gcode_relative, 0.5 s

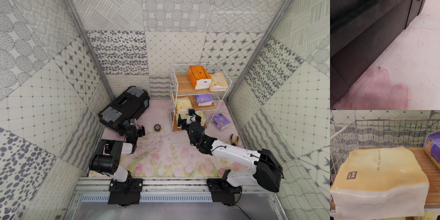R 346 -72 272, 99 10 -13, 10 -99 2, 93. L 378 289 62, 88 6 -47, 9 -100 3, 93. Camera -119 76 892, 63 -1 -77, 0 -100 1

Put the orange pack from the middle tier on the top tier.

T1 G91 G1 X24.1 Y3.5 Z-2.1 A-0.1 B0.3 C-1.0 S93.0
